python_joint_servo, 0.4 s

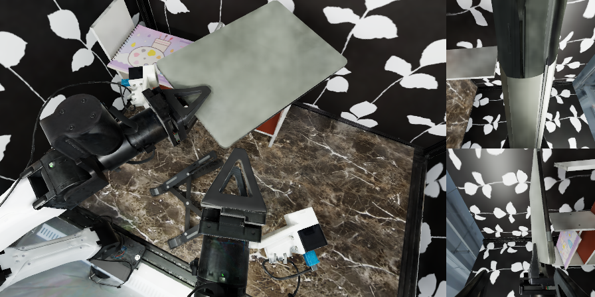R joints 78 79 86 -1 60 87, 229 17 497, 96 28 4, 3 5 -100, 69. L joints -27 64 71 -7 2 -86, 339 123 458, 87 -49 -1, -2 -5 100, 12. Camera 134 -8 783, 36 16 -92, 41 -91 0
right.servo_j([1.366, 1.379, 1.509, -0.024, 1.040, 1.520])
right.gripper.move(0.069)
left.servo_j([-0.476, 1.118, 1.237, -0.122, 0.034, -1.500])
left.gripper.move(0.012)

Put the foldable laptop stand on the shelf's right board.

right.servo_j([1.436, 1.577, 1.511, -0.515, 1.067, 1.427])
right.gripper.move(0.057)
left.servo_j([-0.300, 1.012, 1.506, -0.415, 0.233, -1.552])
left.gripper.move(0.000)
